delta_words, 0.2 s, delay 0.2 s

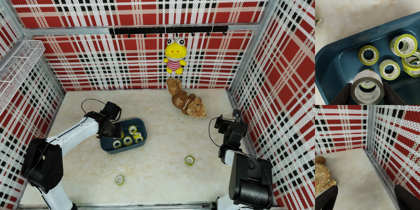R 359 752 518, 33 24 91, 94 -4 -33, 86. L -233 816 474, 2 95 30, 100 -1 -5, 45. Camera 904, -1 78 63, 100 1 0

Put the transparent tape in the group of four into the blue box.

R right 0 L right 4 down 44 away 34 tipnear 4 cw 2 tipleft 1 close 18
